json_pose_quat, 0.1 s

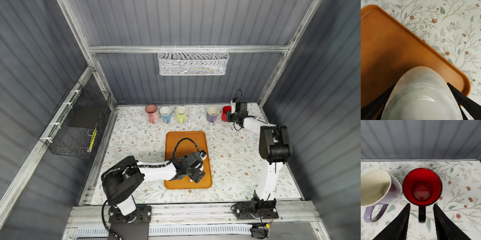R 560 -293 96, 75 -1 -67, -1 -100 -1, 42. L 212 -27 54, 37 -43 -82, -76 -65 0, 90. Camera -124 61 901, 63 -1 -78, -2 -100 -1
{"right": {"position": [0.560, -0.293, 0.096], "rotation": [0.000, 0.912, -0.007, 0.409], "gripper": 0.042}, "left": {"position": [0.212, -0.027, 0.054], "rotation": [0.125, 0.868, -0.397, 0.271], "gripper": 0.090}}

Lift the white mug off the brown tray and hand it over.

{"right": {"position": [0.523, -0.292, 0.085], "rotation": [-0.011, 0.931, -0.013, 0.364]}, "left": {"position": [0.214, -0.029, 0.057], "rotation": [0.129, 0.865, -0.400, 0.275], "gripper": 0.050}}
